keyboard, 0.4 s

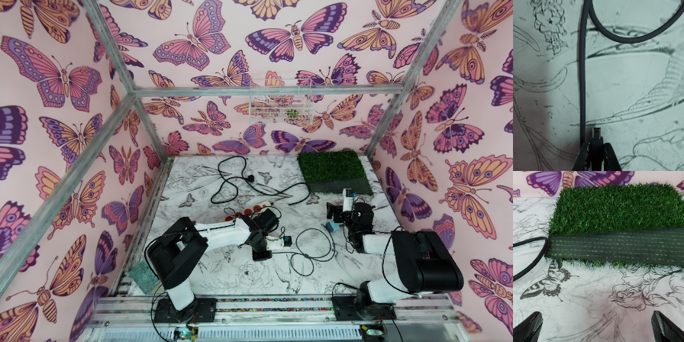R 357 798 498, -4 44 90, 100 2 4, 92. L 39 848 303, 33 94 -4, 4 -6 -100, 10. Camera 871, 0 75 66, 100 0 0

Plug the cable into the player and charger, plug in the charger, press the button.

L> d2 r2 i1 q16 j1 x10
